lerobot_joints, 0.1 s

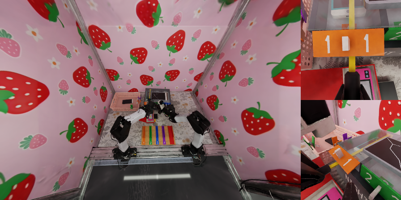R joints 34 109 49 50 -14 -3, 409 7 147, 68 72 -16, 73 -69 0, 0. L joints -37 100 71 -24 -21 -23, 389 92 117, 65 -3 -76, -10 -99 -5, 20. Camera -119 87 893, 63 -2 -77, -3 -100 0
{"right_j1.pos": 34.0, "right_j2.pos": 109.2, "right_j3.pos": 48.9, "right_j4.pos": 50.4, "right_j5.pos": -13.7, "right_j6.pos": -2.7, "right_grip.pos": 0, "left_j1.pos": -36.8, "left_j2.pos": 100.4, "left_j3.pos": 70.6, "left_j4.pos": -24.4, "left_j5.pos": -21.2, "left_j6.pos": -23.1, "left_grip.pos": 21}

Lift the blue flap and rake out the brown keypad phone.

{"right_j1.pos": 33.9, "right_j2.pos": 109.3, "right_j3.pos": 48.9, "right_j4.pos": 50.4, "right_j5.pos": -13.4, "right_j6.pos": -2.7, "right_grip.pos": 0, "left_j1.pos": -36.1, "left_j2.pos": 98.6, "left_j3.pos": 69.4, "left_j4.pos": -23.1, "left_j5.pos": -20.3, "left_j6.pos": -23.5, "left_grip.pos": 0}
